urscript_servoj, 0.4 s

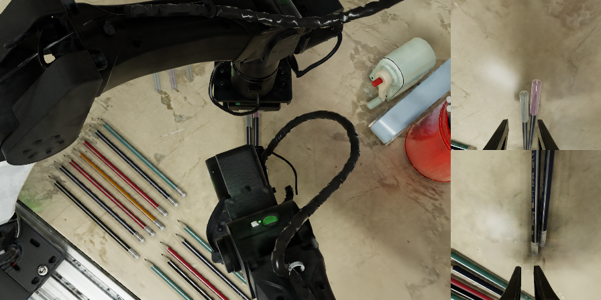R joints 57 113 78 -48 1 20, 210 17 27, 5 8 -100, 61 -79 -3, 15. L joints -24 124 96 -65 4 -61, 362 130 38, -8 -5 -100, 60 -80 -1, 30. Camera 150 14 756, 19 14 -97, 61 -79 0
servoj([0.9957, 1.9798, 1.3556, -0.8429, 0.0151, 0.3460]) # right
rq_move(212) # right
servoj([-0.4191, 2.1648, 1.6831, -1.1329, 0.0717, -1.0620]) # left
rq_move(172) # left

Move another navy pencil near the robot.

servoj([0.9862, 1.9930, 1.3250, -0.8038, 0.0129, 0.3327]) # right
rq_move(214) # right
rq_move(171) # left
